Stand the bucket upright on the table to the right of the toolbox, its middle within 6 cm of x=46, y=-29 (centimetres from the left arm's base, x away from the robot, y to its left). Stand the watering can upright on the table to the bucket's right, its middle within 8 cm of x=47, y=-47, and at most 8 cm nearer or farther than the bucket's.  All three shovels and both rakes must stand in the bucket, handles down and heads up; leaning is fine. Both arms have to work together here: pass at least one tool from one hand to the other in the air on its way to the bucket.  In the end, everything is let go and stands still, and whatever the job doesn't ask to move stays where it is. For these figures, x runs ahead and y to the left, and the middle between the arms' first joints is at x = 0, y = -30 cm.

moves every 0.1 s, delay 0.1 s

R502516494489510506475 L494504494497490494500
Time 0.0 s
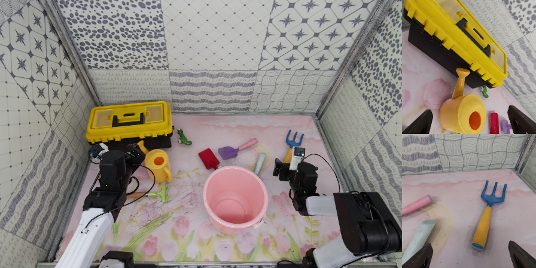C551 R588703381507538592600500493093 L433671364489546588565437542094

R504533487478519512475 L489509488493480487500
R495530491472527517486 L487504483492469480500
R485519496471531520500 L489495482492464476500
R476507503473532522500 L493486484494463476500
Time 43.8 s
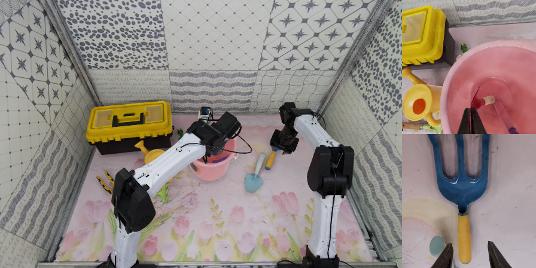C551 R580711397499599513588507453044 L493673381474572564597521515004

R498525509505501500500 L492511505502501492497
R500520505503501500500 L494506502501500494497
R501520501500500500500 L494506500500500496497
R501518498 L497499501500500497497
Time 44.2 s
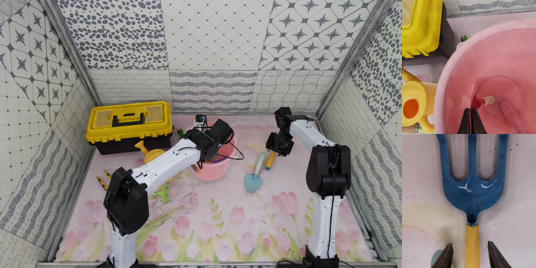C551 R580716398499599516588509453044 L490679380475573563597520515004

R501515498 L497498501500500497497
R501511498 L498497502500500497497
R500508498 L498498502
R500508498 L498497502500500497497
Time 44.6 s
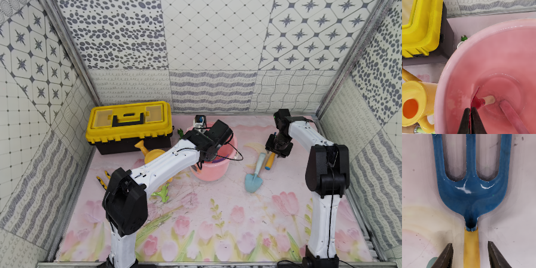C551 R580718398499599515588508453044 L490679380475573564597520515004

R500507499 L498497501
R500506499 L498498501
R500503500 L499497501
R500503500 L500497500
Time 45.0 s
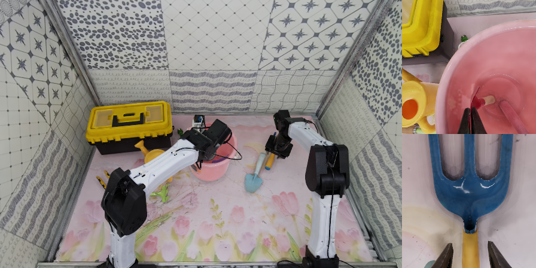C551 R580720397499599515588508453044 L489679380476574563597518516004

L501497500
L501497500
L501497500
L501497500
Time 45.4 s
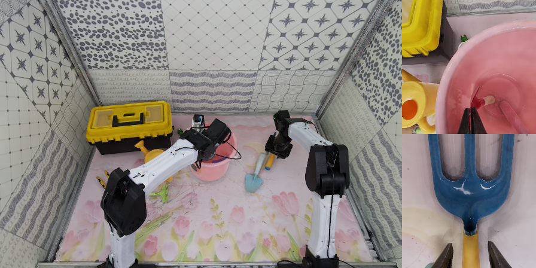C551 R580720398499599515588508453044 L490679381477574563597518515004

L500497500
L500497500
L500497500
hold
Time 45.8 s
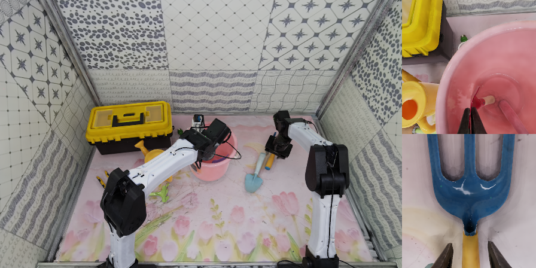C551 R580720398499599515588508453044 L490679380477574563597517515004

hold
hold
R500500499500500500460 L500499500500500500523
R500500499500500500460 L500499500500500500523
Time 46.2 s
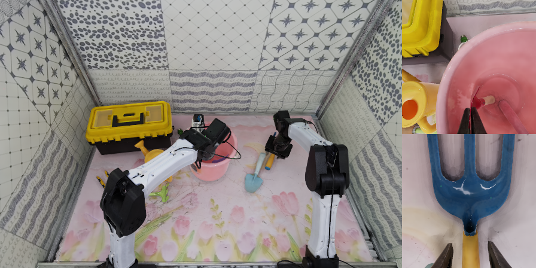C551 R580720397499599515588508453024 L490679380477574563597517515009

R500499499500500500476 L500500500500500500517
R500499500500500500481
R500499500500500500481
R500499500500500500481
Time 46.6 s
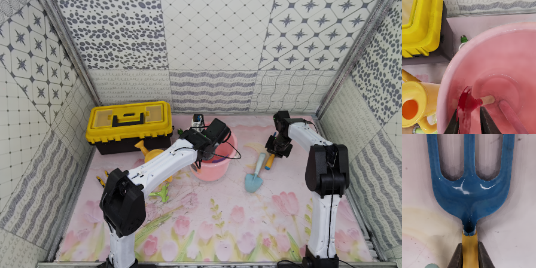C551 R580720397499599515588508453019 L490678380477574563597517515025

R501491493497500499490 L497496492497500502500
R502483487494500499490 L493491483495499504500
R503464493499498496490 L499477475493499500500
R503446502505497493490 L504465471493499496500
R495430510518490487490 L517455469494501483540
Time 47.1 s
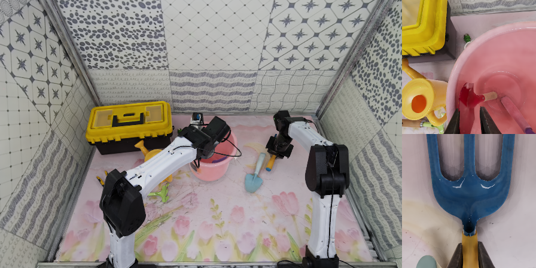C551 R581718395501600509588504452019 L489672377477575561597517515025

R488418514528485481490 L523453468493503472540
R474413504533478477490 L523451468492503464540
R466416499535476475490 L524448470491503460529
R466424493533475474490 L525447472491503458520
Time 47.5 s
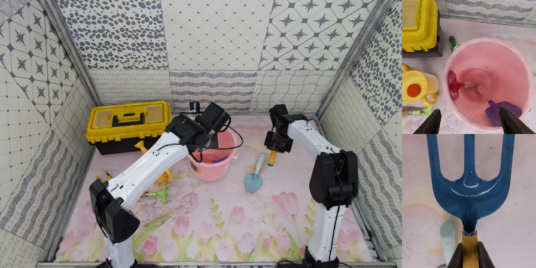C551 R573699392514594532596496471019 L496652370505579562598485511087

R468428492532476474490 L524447473490503458506
R469428492532477474490 L522447476491502458500
R468425491533477475490 L521444478492503458500
R466422490534477475490 L520448485495503462500
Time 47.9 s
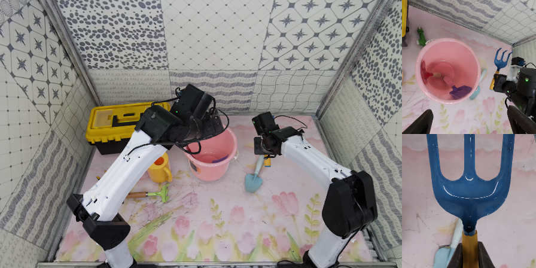C551 R561685384521579558597476497019 L501632363538571559584447510093

R465420489535477476490 L520449492498502465500
R464419488535478477490 L520476504499501479500
R463419486535478478490 L519502513498500491500
R463419484534478479490 L515513514498500497500
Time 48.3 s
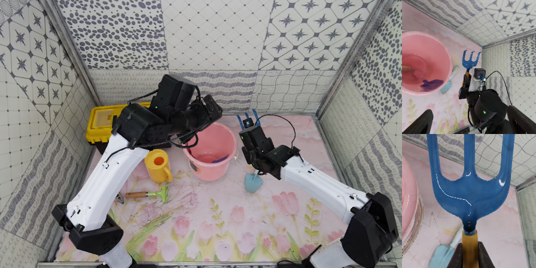C551 R547669377516556581586452516019 L503620361553560560569428510093

R462419481534478481490 L513516513
R466425480531480484490 L512515511497500500500
R469431480528482488490 L510512509497500499500
R479447484521488495490 L510511509497501499500
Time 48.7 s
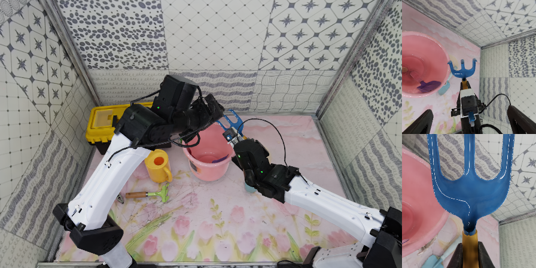C551 R534656370501534594567430524019 L504621362553560560569428510093

R487461487514492501490 L511511509497501499500
R495470493510497504490 L509511508
R499473496508499506490 L507509505
R500473497508500507490 L502503501
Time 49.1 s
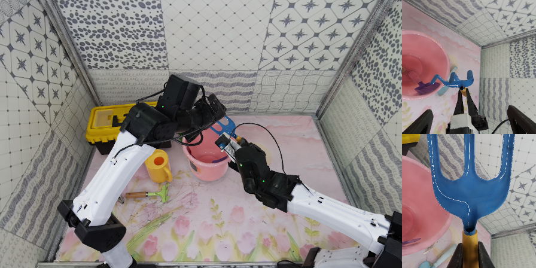C551 R531653367496529596561425525019 L507624365554561559569428511093

R500473497508500507490 L500500500
R500473497508500508490
R501473497508500508490
R501475498507501508490
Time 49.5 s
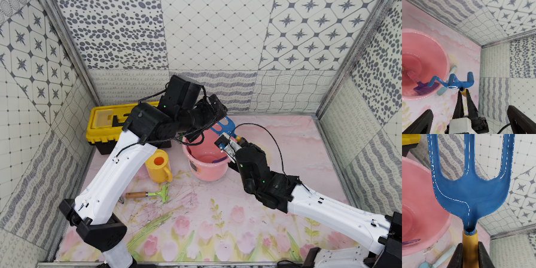C551 R531651367495526596563426523019 L507624365554561558569428511093

R501483499505501505490
R499493500502501503490
R499498501
hold
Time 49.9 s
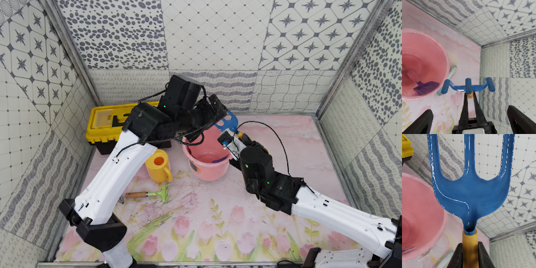C551 R531646366495522598566428519019 L507624365554561558569428511093

hold
L504499506502500498500
L510497513505500496500
L514503517504500497500
L516508518503500497500
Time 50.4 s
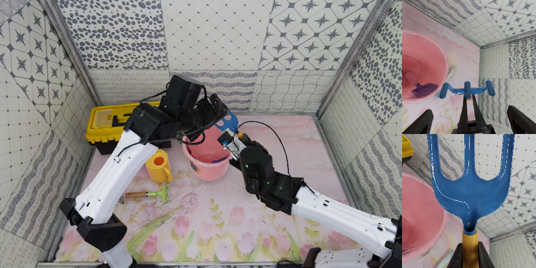C551 R531646366495522598566428519019 L508625367555559560567427510093

L516512518
L516518517500500500500
R499502501 L516518516
R499503501 L515517515499500501500
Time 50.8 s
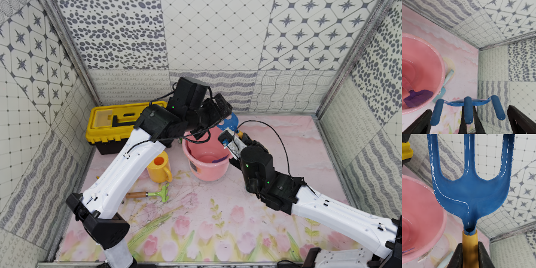C551 R531646367495521598567428519019 L512629372555558560567426510093

R499503500 L512516512
L510515509498500501500
L506510504
L504507501499500501500
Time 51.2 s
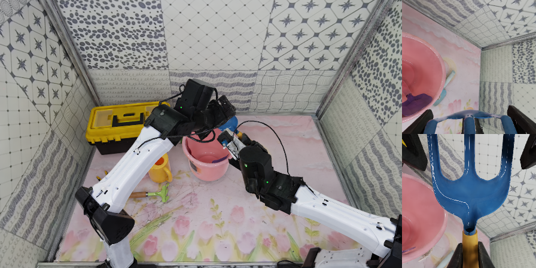C551 R531647367495522597567428520019 L515633374554560559568427511093

L503505501499500501460
L503503500499500501460
L503503500499501501460
L503503500499501501460
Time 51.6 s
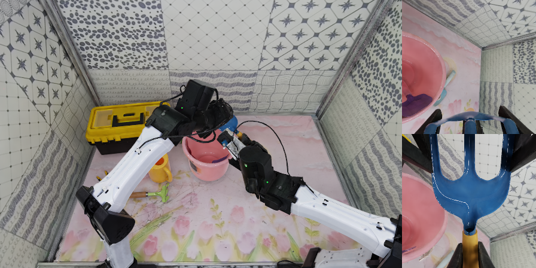C551 R531647367495522597567428520019 L515634374554560559568427511071

L503503500499501501460
L502503500499500501460
L502503500
L501502500
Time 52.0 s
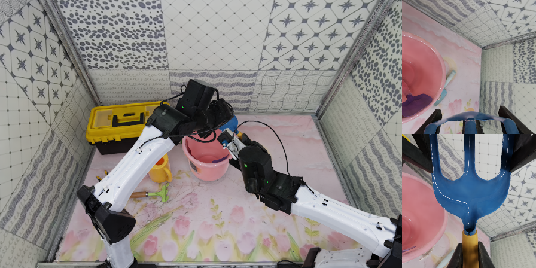C551 R531647367495522597567428520019 L515634375554560558568428511071

L501503500
L500503500
L500502500
L499502501
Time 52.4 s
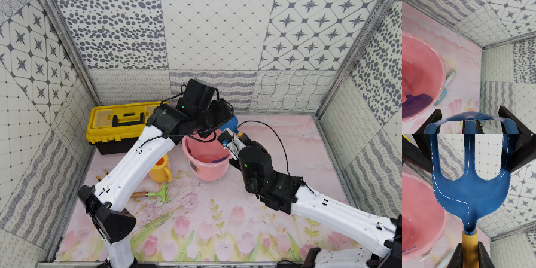C551 R531647367496522597567428520019 L515634375554560558568428511072

L499503501
L499502501
L500503501
L500502501
L499502501
L499502501
L499502501
L500502500
L500502500
L499502501
L499502501
L499502501
hold
L500502500
hold
L499502501
L499502501
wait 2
R500499500500499500540
R500499500500499500540
R501500500500500500540
R503504500499501500511 L502490496502503497490
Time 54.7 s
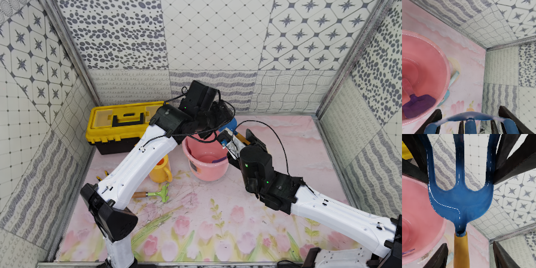C551 R530645367494520598566428519062 L515639376550565558571431516072

R504506500498501500506 L501481494504504495490
R504507500 L502480494504504495490
R503507500 L501481495504503496490
R504507500 L501481495505503496490
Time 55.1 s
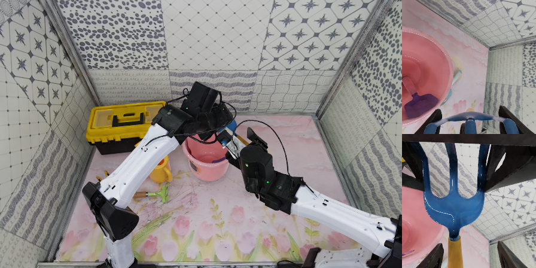C551 R530645367494520598567428519067 L515639376551565557570431516072

R508508492497503498500 L500484497504502497490
R512509485496506496500 L500488499503501498490
R512505472497505496500 L501496500
R510502462498504496500 L501501501
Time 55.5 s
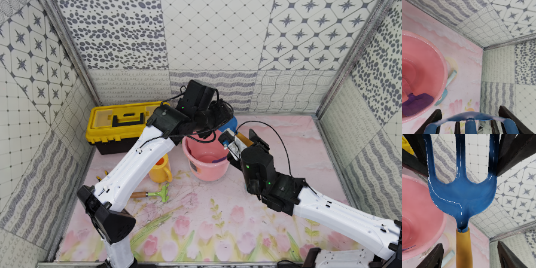C551 R531645363495522597567428519067 L515635375553561559568428513072

R505499466499501498500 L501496500507509505490
R501500475500500499500 L501491498513517509490
R501505488 L499481497521525512490
R501510495499502497500 L496472497527530514490
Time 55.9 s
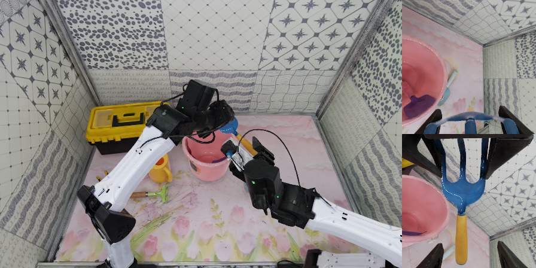C551 R531641353492520598568430520067 L516634374557560556574433497072

R503511499499502496500 L491468498531531513490
R503510500499502496500 L489467497533531512490
R509525500491506501500 L489475495533531512490
R515541501483511505500 L490484494532531513490
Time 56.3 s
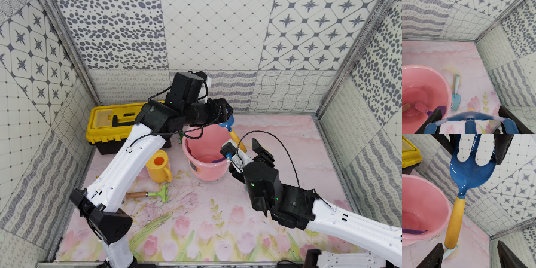C551 R531642353493522597568430521067 L512624374567551555574448458072

R522552506475518511500 L491495494529530515490
R525555512470523515500 L492501495528530515490
R524552515468524518500 L492503495528530515490
R522551515468524519500 L491503494529531515490
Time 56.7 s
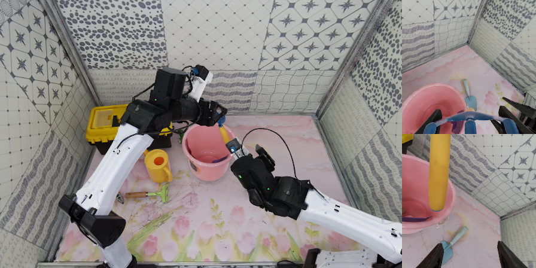C551 R538655358507545589581445521067 L508622374574546549564474427072

R519550513468523519500 L490505495529530514490
R517549513468522518500 L490509494529529513490
R517548513468522518500 L490517495523525512490
R516547512468522518500 L490520496519522511490
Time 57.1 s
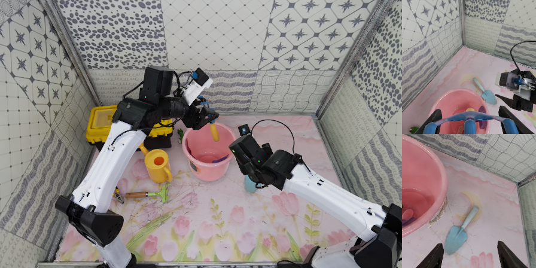C551 R545667365517570570594467511067 L503624374580544541544505410072

R516547511467522518500 L492516499511514507490
R515547510467521518500 L493515500504508504490
R516547509466522518500 L496515499498504503490
R516546507466522517500 L498513498496502502490
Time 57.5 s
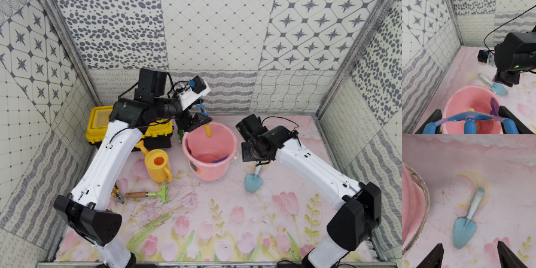C551 R551679373516589543599486493067 L501625375581544539535518408072

R516544507466522517500 L499511498496502501490
R516543507466521517500 L500510498495501501490
R517540509470520515500 L500511498495501500490
R517538510473518513500 L499511498495501500490
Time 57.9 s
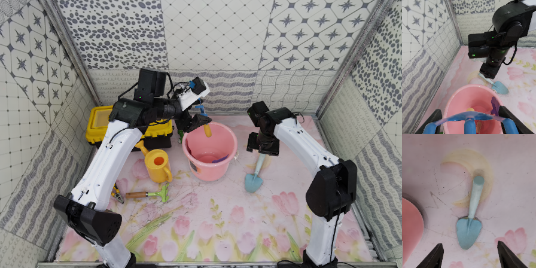C551 R558691382506599515596498471067 L501626375581544539534519408072

R513530508481512508500 L500510498495501500490
R510523509488507505500 L499507499496500500490
R506514500491503502500 L500504499
R501509496493501501500 L500503500
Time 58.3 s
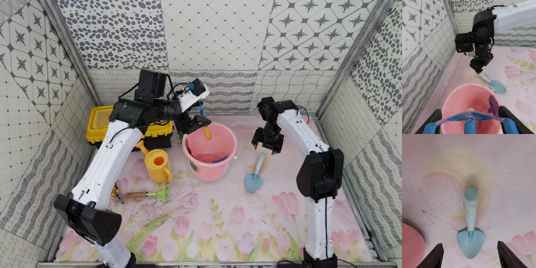C551 R563697389501600505591502459067 L500627374581545537533516407072

R500508492493500500500 L500503500
R501510491493499500500 L500502501
R501510492493499500500
R501510492493499500500
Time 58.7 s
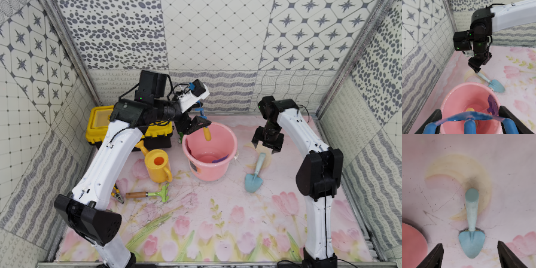C551 R563697388500600504591502459067 L500628374581546536533515407072

R501509493494499499500
R501506495496499499500
R501502497
hold
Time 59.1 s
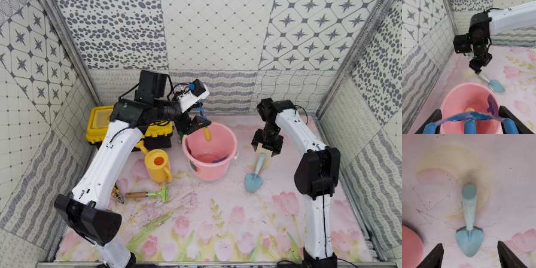C551 R563699387501600499591499459067 L500628374581546536533515407072

hold
hold
hold
L502509505499499503490
L504518509497498505490
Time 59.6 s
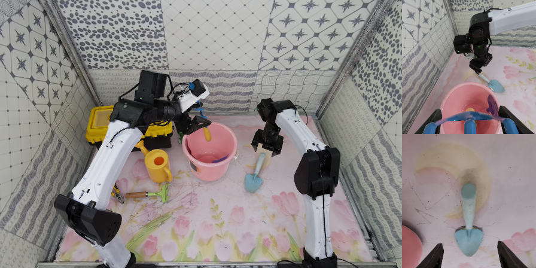C551 R563699386501600499591499460067 L500628374581546536533515407072

L510534515494498508490
L516546520492498510490
L520552522491498512490
L523552520491499512490
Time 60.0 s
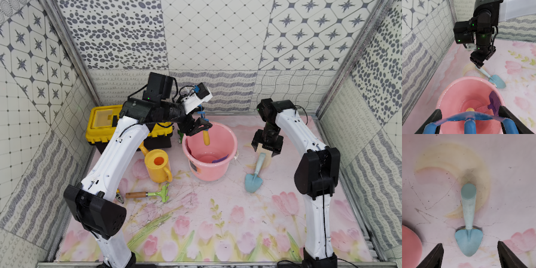C551 R563699386501600499592499460067 L503642380577555533534508406072

L522547517492500511490
L520543516493500511490
L518538513494499511490
L517536511495500511490
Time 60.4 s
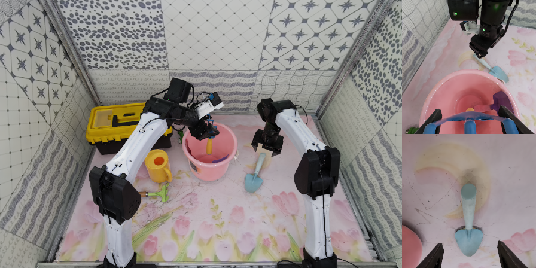C551 R563699386501600499592499460067 L510657386570566526534502406072

R496509509504501501500 L516535506496500511490
R494518518508501502500 L515533505496500511490
R493534515507501502500 L515532505496500511490
R494545509505501502500 L516531507497500510490
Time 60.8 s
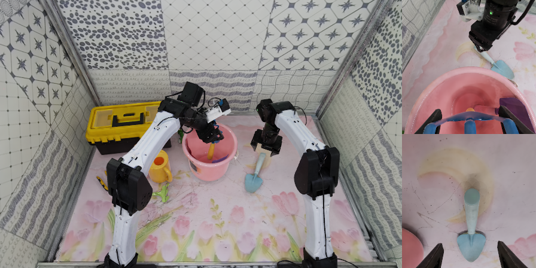C551 R563704389500600502592501460067 L515668389564574522533499406072

R496543503503501501500 L516528507499500507490
R497535500502501501500 L515526506500501506490
R497523499501501500500 L510521502500501504490
R498518495499501500500 L507517499500501503490
